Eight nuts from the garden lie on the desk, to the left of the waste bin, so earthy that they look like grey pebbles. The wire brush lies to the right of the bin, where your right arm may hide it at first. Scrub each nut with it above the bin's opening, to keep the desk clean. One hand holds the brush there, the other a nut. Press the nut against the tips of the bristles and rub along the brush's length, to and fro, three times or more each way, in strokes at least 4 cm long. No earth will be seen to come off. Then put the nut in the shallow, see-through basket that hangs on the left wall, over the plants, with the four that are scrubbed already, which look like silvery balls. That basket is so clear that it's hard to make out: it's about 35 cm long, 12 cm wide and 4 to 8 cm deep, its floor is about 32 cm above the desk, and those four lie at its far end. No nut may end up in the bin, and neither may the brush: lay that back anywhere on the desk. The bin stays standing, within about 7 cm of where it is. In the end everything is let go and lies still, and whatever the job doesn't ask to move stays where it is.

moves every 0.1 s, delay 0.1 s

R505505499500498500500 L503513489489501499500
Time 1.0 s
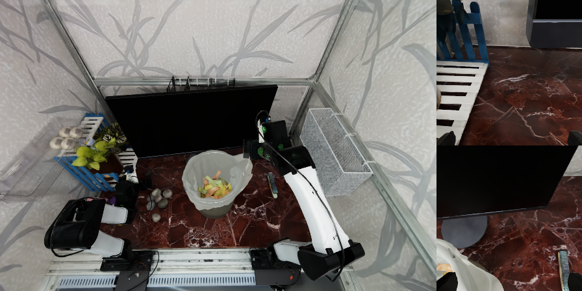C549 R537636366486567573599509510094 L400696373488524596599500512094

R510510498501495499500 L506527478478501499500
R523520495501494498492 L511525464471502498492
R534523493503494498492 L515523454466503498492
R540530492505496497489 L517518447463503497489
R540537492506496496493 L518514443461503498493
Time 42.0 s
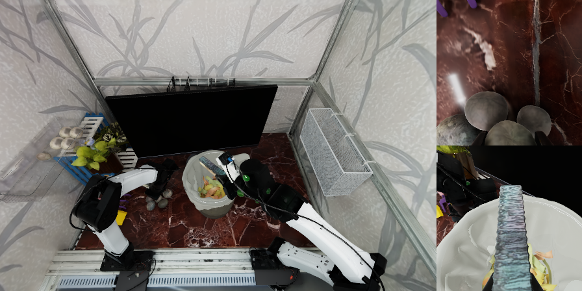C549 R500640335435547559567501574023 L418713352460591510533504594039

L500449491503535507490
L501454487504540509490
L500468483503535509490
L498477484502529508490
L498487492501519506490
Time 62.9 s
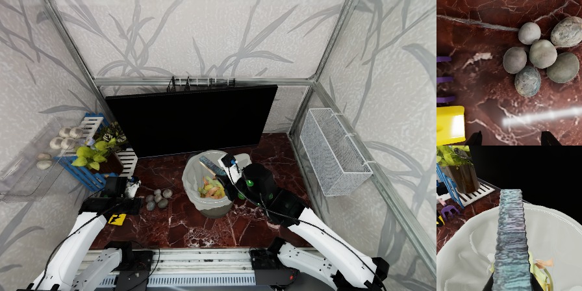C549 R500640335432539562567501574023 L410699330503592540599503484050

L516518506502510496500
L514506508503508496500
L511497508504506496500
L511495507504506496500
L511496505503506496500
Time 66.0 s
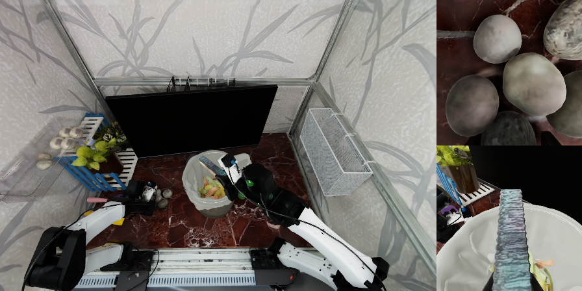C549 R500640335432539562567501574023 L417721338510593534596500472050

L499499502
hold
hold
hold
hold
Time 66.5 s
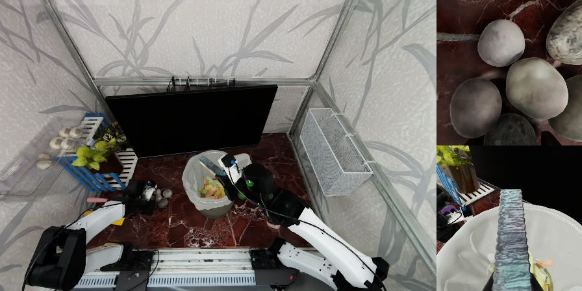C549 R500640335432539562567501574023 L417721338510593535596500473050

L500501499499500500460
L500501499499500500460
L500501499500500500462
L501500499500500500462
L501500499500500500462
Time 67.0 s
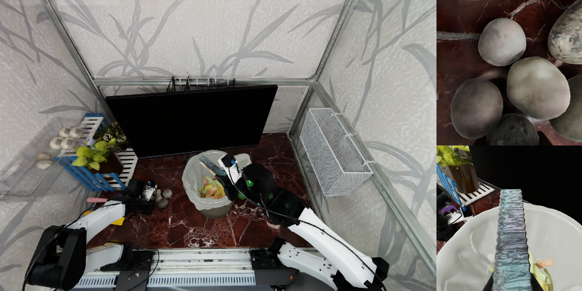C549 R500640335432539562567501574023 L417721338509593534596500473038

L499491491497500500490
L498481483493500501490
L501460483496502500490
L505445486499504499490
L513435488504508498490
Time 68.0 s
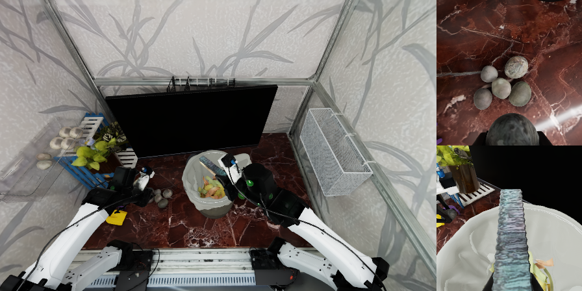C549 R500640335432539562567501574023 L427679338522584549591501459038

L537431495512518492490
L537431496513517491490
L541433497513517491490
L544434499512517491490
L548435501512516490490
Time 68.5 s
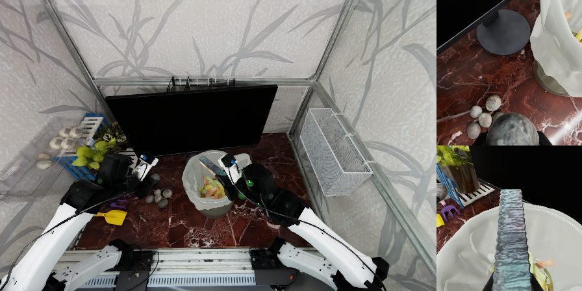C549 R500640335432539562567501574023 L443649338542570557580501440038

L551436503512514490490
L556441504511513489490
L560443507511511489490
L566448510511509488490
L571451512511508488490
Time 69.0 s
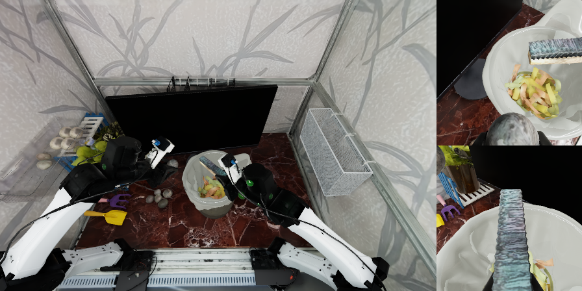C549 R500640335432539562567501574023 L466628339561558553565500424038

L569459513510507488490
L564465514510505488490
L548481514509503490490
L536494513507502492490
L522503512505500494490
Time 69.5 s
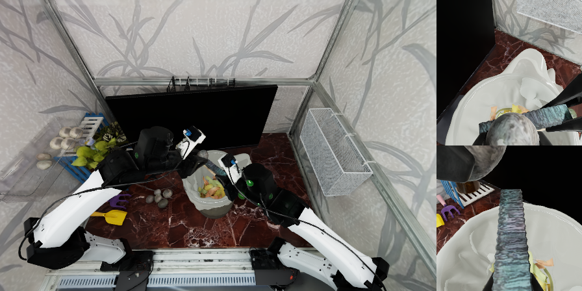C549 R500640335432539562567501574023 L488622342570551550558501419038

L515512510503500497490
L511510507503500498490
L509503505503500497490
L507495504504500496490
L507493503504500496490
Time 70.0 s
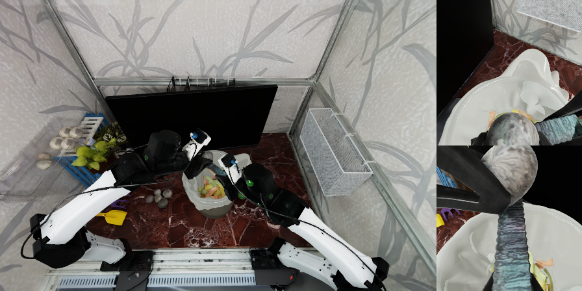C549 R500640335432539562567501574023 L492627344570550551558501419038

L506494502503500497490
L505495502503500497490
L504496502502500498490
L503498502
L501498501
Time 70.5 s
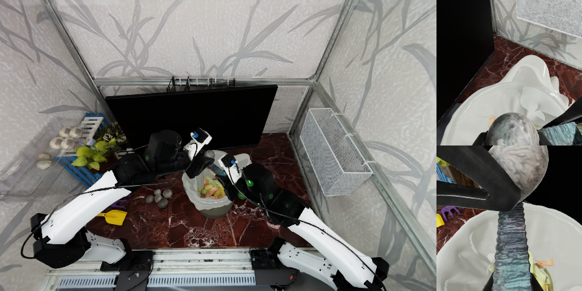C549 R500640335432539562567501574023 L493625345571547552558501419038

hold
hold
hold
hold
L494507504
L488513509
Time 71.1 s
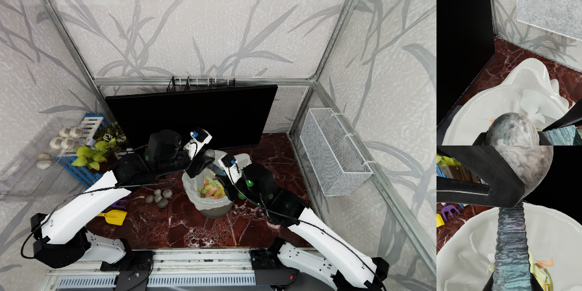C549 R500640335432539562567501574023 L493625345572546552558501419038

L485516510
L484510508
L490505501503502498490
R500496501 L494509496503502499490
R500495501 L507512486
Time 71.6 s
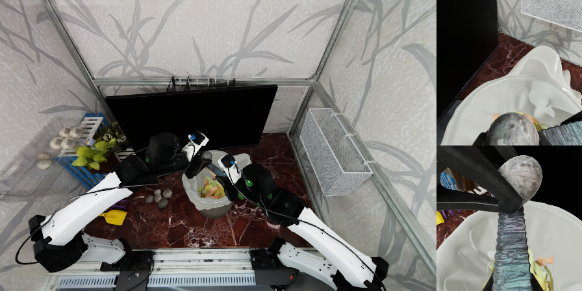C549 R500641335432541561567501574023 L490632348572547552559500419038

R499495501 L519515477
R499493501502500502490 L527513471
R498491501503500502490 L530511469
R498490502503500503490 L521509479497499502490
R498491502503500503490 L514508488497499502490
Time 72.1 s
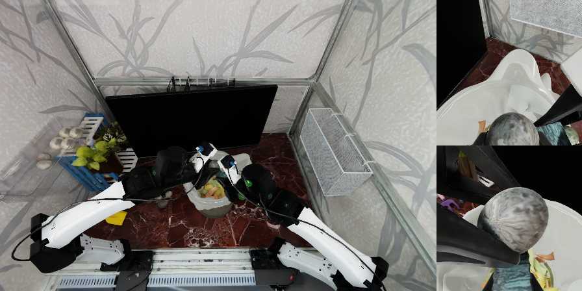C549 R501642335433543560567501574023 L498633339573543553558503418038

R499490502503500503490 L496510504496499503490
R498491501503500503490 L482512514496501503490
R498492501502500502490 L474513520496501504490
R498494500 L468515522497501505490
R500498499 L468518520497501507490
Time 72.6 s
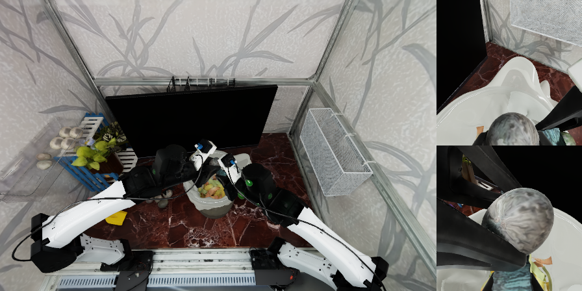C549 R500641336433540562568500573023 L497631342575540553558500419038

R501500498 L470520516497501508490
R502500498 L475519512496501509490
R502500498 L480517508496501509490
R502500498 L496518493496501508490
R501500498 L509519481497501508490
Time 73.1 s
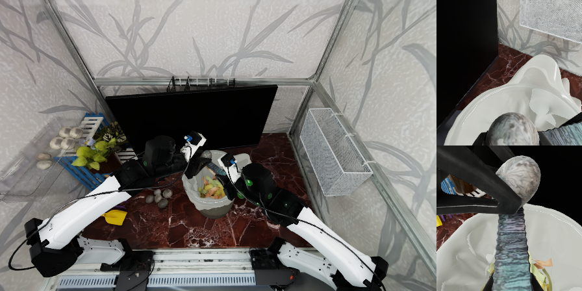C549 R500640336433540562568500573023 L490631348575540553558499419038

R501499498 L518519475497500508490
L523519471496500507490
L522519475495500506490
R499498502 L521519478494499506490
R498496502 L515515484494500506490
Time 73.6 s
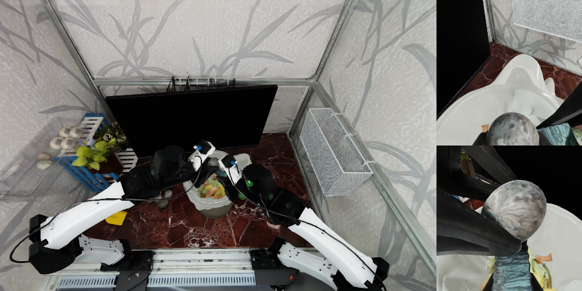C549 R501641335433542561568500573023 L498632340573540555559503419038

R497495502502500502490 L511513487494501505490
R497496502 L493515501495501506490
R498497502 L479518512495501506490
R498498501 L471519518495502506490
L465520521495501507490
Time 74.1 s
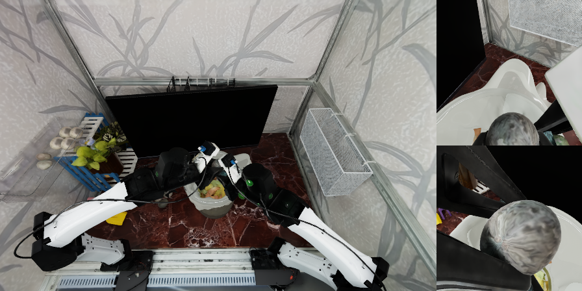C549 R500640336433540562568500573023 L500630340575539554558500419038

R501501498 L466522520496501509490
R502503498 L470523516496501509490
R503504498 L476522511496502510490
R503505498 L479520507496501510490
R502504498 L494522494496501510490
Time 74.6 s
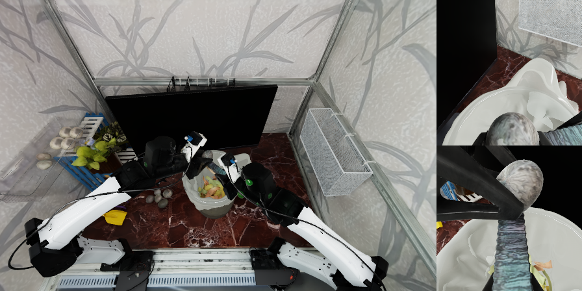C549 R500639336432539562568500573023 L491630348576538553558499418038

R502504499 L508523482496500509490
R502503499 L516523475496499509490
R501503500 L522523472495500508490
R499503502 L522523474494500507490
R498502503 L521523477493500507490
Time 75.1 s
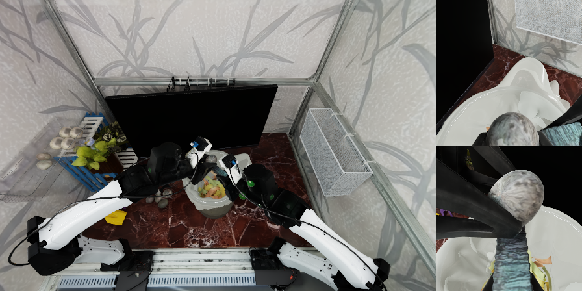C549 R501640335433540562568500573023 L496630342574539555559503419038

R497500503 L515519483493500507490
R497499503 L511516486493501507490
R497499502 L494518500494501507490
R498500501 L479521511494502507490
L471522517494503507490
